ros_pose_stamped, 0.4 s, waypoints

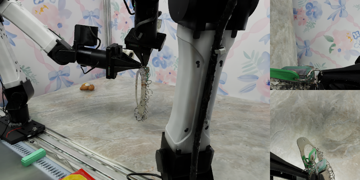R 234 -55 236, 40 29 -87, 32 -93 -17, 2. L 228 -27 222, 33 -94 -11, -8 -15 99, 2. Camera -304 -423 361, 76 57 -31, 60 -80 -1
right_pose: {position: {x: 0.2345, y: -0.0550, z: 0.2356}, orientation: {x: -0.956, y: -0.137, z: -0.229, w: 0.121}}
right_gripper: {position: 0.0018}
left_pose: {position: {x: 0.2280, y: -0.0273, z: 0.2217}, orientation: {x: 0.741, y: 0.083, z: 0.152, w: 0.649}}
left_gripper: {position: 0.0017}

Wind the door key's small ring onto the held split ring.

right_pose: {position: {x: 0.2354, y: -0.0550, z: 0.2358}, orientation: {x: -0.956, y: -0.136, z: -0.228, w: 0.124}}
right_gripper: {position: 0.0000}
left_pose: {position: {x: 0.2275, y: -0.0273, z: 0.2225}, orientation: {x: 0.741, y: 0.082, z: 0.152, w: 0.649}}
left_gripper: {position: 0.0000}
